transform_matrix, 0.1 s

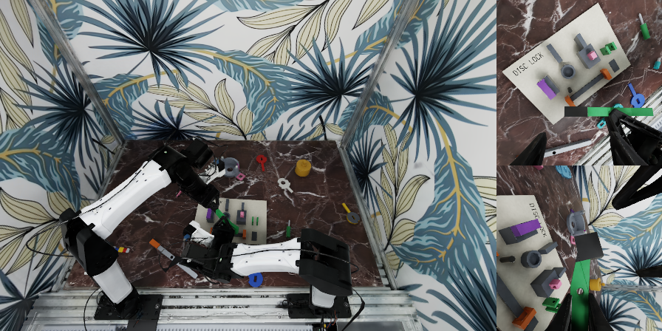R 228 7 156, 94 -2 -34, 32 -28 90, 16. L 276 53 208, 4 -31 -95, -61 -76 22, 61. Camera -113 -65 890, 62 -1 -79, -1 -100 1
right matrix: 0.118 0.323 0.939 0.228 0.959 -0.281 -0.023 0.007 0.257 0.904 -0.343 0.156; gripper: 0.016
left matrix: 0.793 -0.608 0.044 0.276 -0.568 -0.763 -0.308 0.053 0.220 0.219 -0.950 0.208; gripper: 0.061

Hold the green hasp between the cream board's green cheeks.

right gripper: 0.001
left matrix: 0.777 -0.627 0.042 0.280 -0.585 -0.747 -0.316 0.047 0.230 0.221 -0.948 0.185
